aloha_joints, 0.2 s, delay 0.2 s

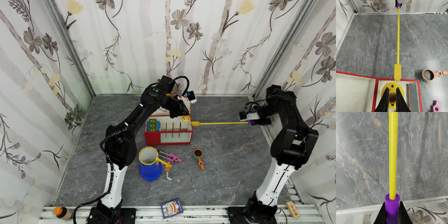R joints -17 118 109 -73 -9 -109, 420 -402 137, 16 11 -98, 98 4 17, 15. L joints -27 124 123 -55 39 47, 421 -31 222, 9 -75 -66, -100 -7 -5, 11. Camera -123 75 891, 63 -2 -77, -1 -100 1
[-0.479, 2.162, 2.143, -0.962, 0.687, 0.816, 0.12, -0.289, 2.056, 1.902, -1.277, -0.154, -1.896, 0.16]

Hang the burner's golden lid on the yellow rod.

[-0.474, 2.166, 2.097, -0.964, 0.727, 0.834, 0.01, -0.288, 2.056, 1.902, -1.276, -0.154, -1.896, 0.01]
